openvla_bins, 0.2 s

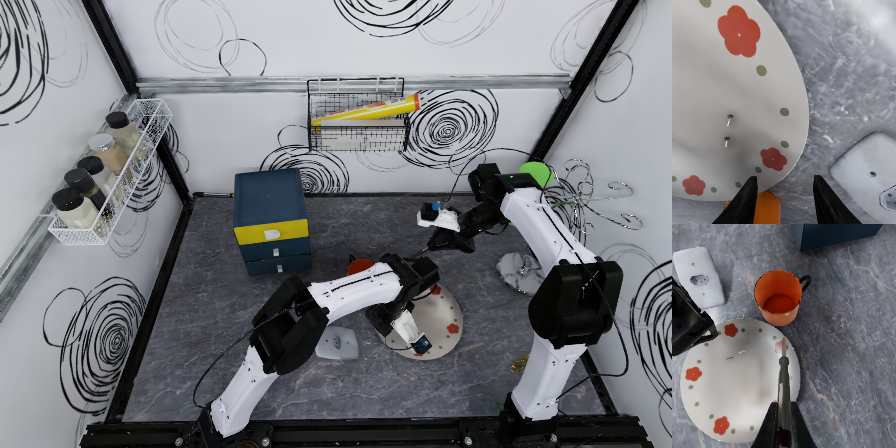R 237 52 844, -60 48 64, 7 -76 64, 9. L 122 246 861, -1 59 81, -77 51 -39, 43. Camera 886, 1 -64 -77

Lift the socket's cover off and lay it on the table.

128 128 128 128 128 128 0 111 129 121 120 113 86 206
